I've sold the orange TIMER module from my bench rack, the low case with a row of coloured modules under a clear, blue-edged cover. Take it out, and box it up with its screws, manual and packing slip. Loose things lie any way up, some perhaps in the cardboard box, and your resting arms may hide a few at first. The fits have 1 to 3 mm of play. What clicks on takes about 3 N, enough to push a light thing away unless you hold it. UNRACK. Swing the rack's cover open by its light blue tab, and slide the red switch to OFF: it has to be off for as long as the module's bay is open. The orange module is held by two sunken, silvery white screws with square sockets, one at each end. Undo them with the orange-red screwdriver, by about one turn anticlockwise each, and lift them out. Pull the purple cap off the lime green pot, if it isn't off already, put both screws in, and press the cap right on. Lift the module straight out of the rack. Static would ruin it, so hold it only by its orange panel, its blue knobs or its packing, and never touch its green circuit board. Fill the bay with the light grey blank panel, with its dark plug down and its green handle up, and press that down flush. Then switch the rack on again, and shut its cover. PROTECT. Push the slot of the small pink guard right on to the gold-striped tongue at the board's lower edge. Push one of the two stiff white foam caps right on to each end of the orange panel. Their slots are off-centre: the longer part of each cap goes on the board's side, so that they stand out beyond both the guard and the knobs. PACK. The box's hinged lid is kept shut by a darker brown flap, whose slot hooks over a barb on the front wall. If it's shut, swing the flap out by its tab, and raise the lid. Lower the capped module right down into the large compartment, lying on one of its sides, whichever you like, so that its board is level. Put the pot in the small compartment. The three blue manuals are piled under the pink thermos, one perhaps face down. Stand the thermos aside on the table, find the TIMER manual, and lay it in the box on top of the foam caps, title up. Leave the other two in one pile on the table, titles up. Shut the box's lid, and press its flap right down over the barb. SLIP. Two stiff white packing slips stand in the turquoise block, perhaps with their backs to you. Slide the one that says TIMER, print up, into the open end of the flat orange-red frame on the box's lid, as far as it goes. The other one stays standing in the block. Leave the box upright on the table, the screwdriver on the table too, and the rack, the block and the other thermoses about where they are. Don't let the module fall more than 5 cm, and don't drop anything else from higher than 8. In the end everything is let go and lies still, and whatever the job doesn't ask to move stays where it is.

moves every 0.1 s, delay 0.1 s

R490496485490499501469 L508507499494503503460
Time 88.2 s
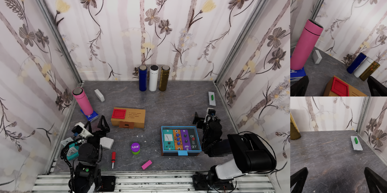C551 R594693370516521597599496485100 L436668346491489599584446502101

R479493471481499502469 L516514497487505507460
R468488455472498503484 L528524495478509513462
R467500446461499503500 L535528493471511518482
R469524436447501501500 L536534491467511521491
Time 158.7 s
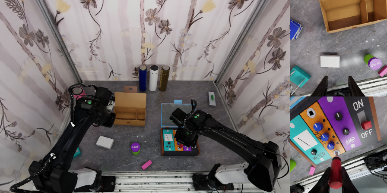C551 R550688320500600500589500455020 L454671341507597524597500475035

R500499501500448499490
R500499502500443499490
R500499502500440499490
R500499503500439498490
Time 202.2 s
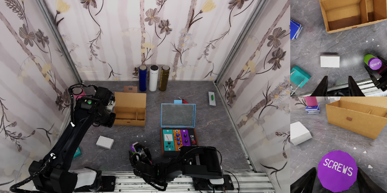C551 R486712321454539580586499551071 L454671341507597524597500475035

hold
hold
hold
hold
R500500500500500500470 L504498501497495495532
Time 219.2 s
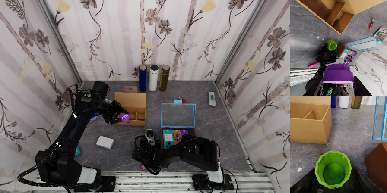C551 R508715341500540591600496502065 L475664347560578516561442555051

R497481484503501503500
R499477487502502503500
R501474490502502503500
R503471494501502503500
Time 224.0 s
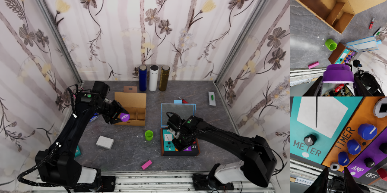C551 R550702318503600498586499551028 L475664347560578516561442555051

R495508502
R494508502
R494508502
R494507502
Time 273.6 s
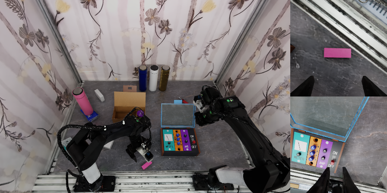C551 R572671342494597524596499527023 L498709309525588459421494439082

L504491497500501495500
L503494497
L501498498
hold
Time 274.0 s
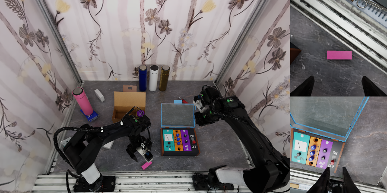C551 R572671342494597524596499527023 L499707309529587460420499440082

hold
hold
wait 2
L501503498
L502505496
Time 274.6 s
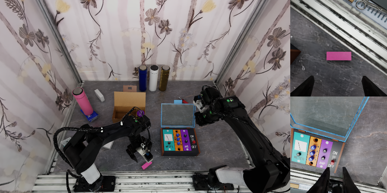C551 R572671342494597524596499527023 L499707308529587459420499440082

L505510493
L507513491
L509516492
L509517494
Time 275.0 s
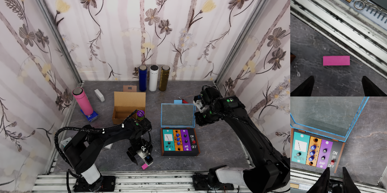C551 R572671342494597524596499527023 L500710304528587458418498442082

L508514498
L508514499
L507513499
L506514498
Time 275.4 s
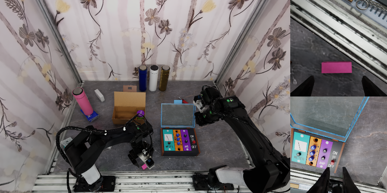C551 R572671342494597524596499527023 L502713303529587459418500442082

L504513498499498502500
L503512499
L503512499
L503512498
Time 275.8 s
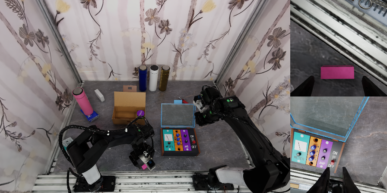C551 R572671342494597524596499527023 L503715302529587459419500442082

L503510498
L502508499
L501507501499498502500
L500506501499498502500
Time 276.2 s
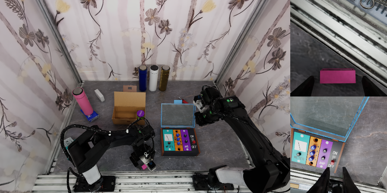C551 R572671342494597524596499527023 L504717301529587460418501442082

L500506501499498502500
L499506500499498502500
L499505500
L499503500
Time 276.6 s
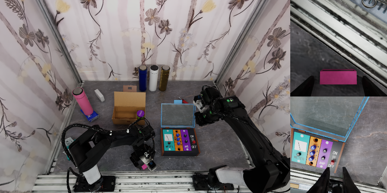C551 R572671342494597524596499527023 L504718301529587459419500441082

hold
hold
hold
R495503498499494499540 L500500501500500501468
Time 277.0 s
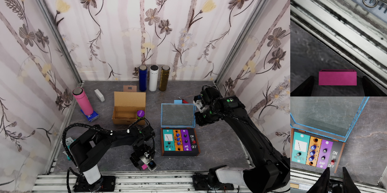C551 R572671342494597524596499527023 L504718301529587459420499440082

R491506496498488498540 L500500501500500501468
R483513493497476496540 L495495505500493501483
R479518491496468494522 L490489510500487502492
R476523488495462493512 L481480516500475504492
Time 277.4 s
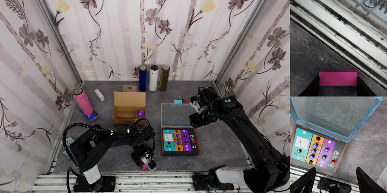C551 R567672341493597521590497544082 L503718301529586459422497438059

R475524488495459493500 L474472523500466505492
R475524488495458493500 L470467526500460506490
R475523489495457493500 L468468525499458507490
R475523488495457493500 L466470523498458509490
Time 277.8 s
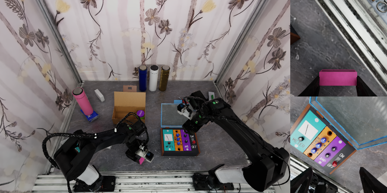C551 R559679337493599514564494576083 L496709310540588473450496414059

R475523488495457493500 L465472522497457509490
R476523487494457493500 L464472522497457509490
R477523487494458492500 L465470524497456509490
R483526489495466493500 L466468526498456508490
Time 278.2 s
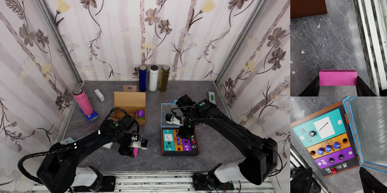C551 R551685334496600507526495596083 L485701316541590487491490401059

R489527491497474495500 L467465528500456508490
R498525494498484497500 L466465528500456508490
R502522496498491497500 L465465527500456508490
R502514498498495498500 L465466527500456508490
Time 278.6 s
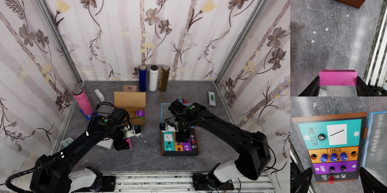C551 R548692332497600504506496600083 L476692324536593502535489407059

R502510498499497498500 L464465526501456508490
R502507497 L463465526501455508490
R504506495498499498500 L462464526501455508490
R504505494497499498500 L461465526501454508490
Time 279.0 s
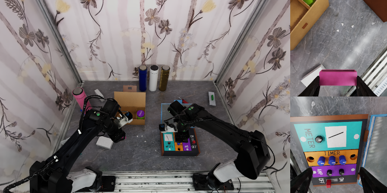C551 R547693333497600505504495600083 L466682333526595515571491430059

R504505494497499498500 L461467526500454509490
R504504494497499498500 L465473522500460508490
R503503495 L469476518501466507490
R502502496 L478484510501477506490
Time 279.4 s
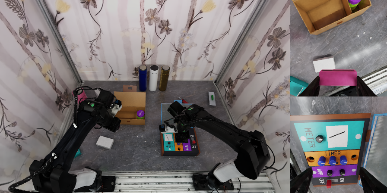C551 R548694333498600505503495600083 L459674339515597520591495460059

R501502498 L485489505502486504490
R501501498 L489493503502493503490
L491493504503496503490
L492493505504497503490
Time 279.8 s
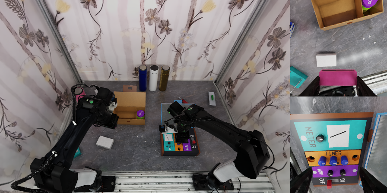C551 R548694332499600504503497600083 L456673340510598520596496472059

L494493505504497503490
L495493505504498502490
L496494504503499501490
L498496502
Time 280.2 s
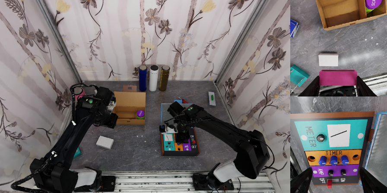C551 R548694332499600503503497600083 L455672341507597522597499474059

L499498501
hold
hold
hold
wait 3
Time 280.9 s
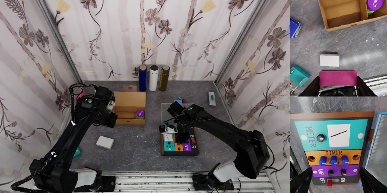C551 R548694332499600503503497600083 L454671341507597523597499475059

hold
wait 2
R501505501
R502511501498500501500
R502515502
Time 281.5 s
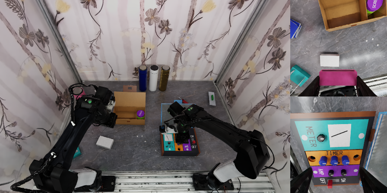C551 R548695331499600502503498600083 L454671341507597523597499475059

R500515504
R499513506
R498510506
R498508506
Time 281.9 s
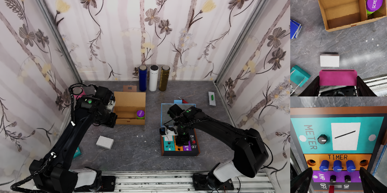C551 R549700330499600499502501600083 L454671341507597523597499475059

R498508506
R499509506
R499509506
R499506505
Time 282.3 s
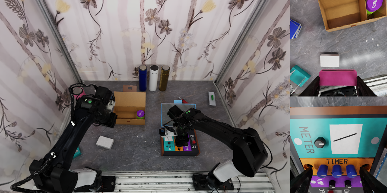C551 R549702330499600500502500600083 L454671341507597523597499475059

R499503506
R499501505
R500500505
R500500504
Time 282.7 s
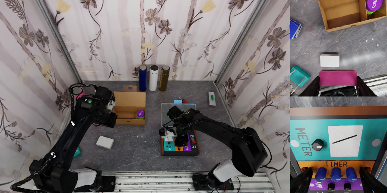C551 R549703331499600500502500600083 L454671341507597523597499475059

R500500504
R500500503
R500500503
hold
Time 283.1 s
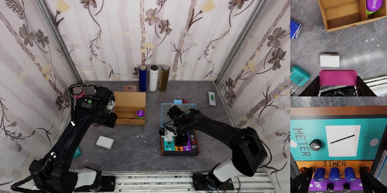C551 R549703331498600501502499600083 L454671341507597523597499475059

hold
hold
hold
R499500500500500500473
R499500500500500500473
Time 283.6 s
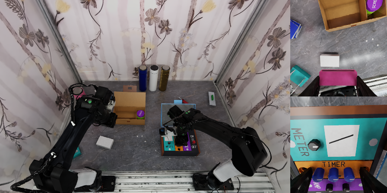C551 R549703332498600501502499600071 L454671341507597523597499475059

R499500500500500500486
R499500503501500500492
R499500503501500500492
R499500502501500500492
R499498503
R499496503
R499492502
R499487502
R499482502
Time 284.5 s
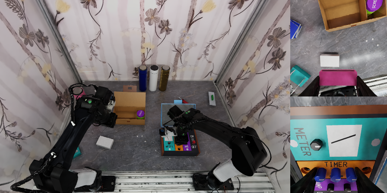C551 R549703331498600499502501600066 L454671341507597523597499475059

R499478502
R500475502
R501474501
R502473500
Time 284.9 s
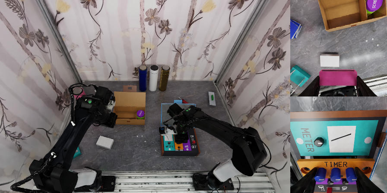C551 R548699332498600499502501600066 L454671341507597523597499475059

R502472500
R502470500
R503468500
R503469500
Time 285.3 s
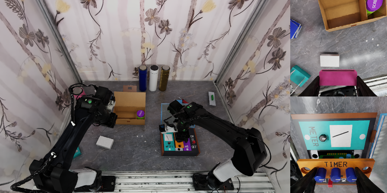C551 R547692333497600500502500600066 L454671341507597523597499475059

R505471496
R507479493
R508486493
R507490494
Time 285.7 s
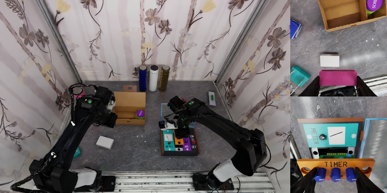C551 R546687334497600501502499600066 L454671341507597523597499475059

R506490495
R505490496
R505490496
R504491497
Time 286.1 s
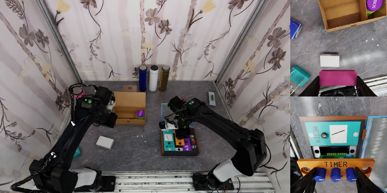C551 R547687333498600500502500600066 L454671341507597523597499475059

R503492498
R501495499
R500499500
hold
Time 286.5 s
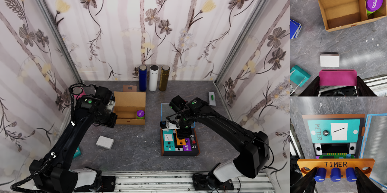C551 R548684332498600501502499600066 L454671341507597523597499475059

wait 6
R492497497501499509490 L505503497501506499490
R484492494502499517490 L509507493501511498490
R473487488503498530490 L518514487501522497490
R464484484504497539490 L527517483502531495490
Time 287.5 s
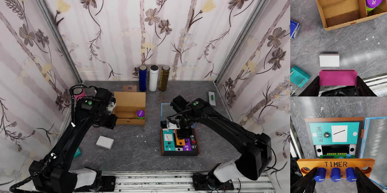C551 R546682331487599503503497600066 L455674339508597522595499468059

R457486483504495545490 L534520481503539493490
R451488485504494548490 L536521481503541492490
R447491488504494550490 L536520482504542491490
R445491490505495551490 L537519482504543491490
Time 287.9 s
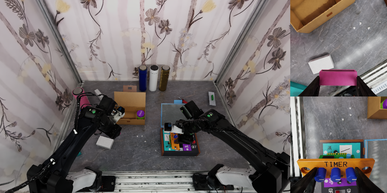C551 R537682324449586506502495600066 L463682331520597515577494436059

R448490493505495548490 L538519482504544490490
R452485496506496544490 L539518481504544490490
R462480501506496533490 L538519480504544490490
R472477503506496523490 L538519479503543490490
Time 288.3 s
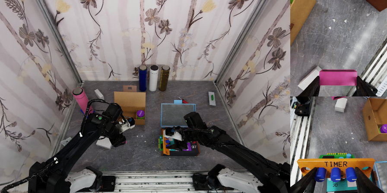C551 R529686321425566507504495600066 L471689325530595507548491413059

R481476503505497516490 L537521479502543490490
R487482501504497511490 L537522478501543490490
R491488498502497508490 L537522478501543490490
R493491497501497506490 L537522477501543489490
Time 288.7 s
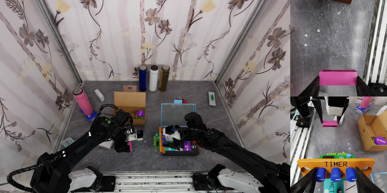C551 R524682322417556509504491599066 L481696318536593493507490401059

R494494497501498505490 L537522476501543489490
R496496498501498503490 L536522475501542489490
R498498499 L535522474500542489490
L534522474500542489490
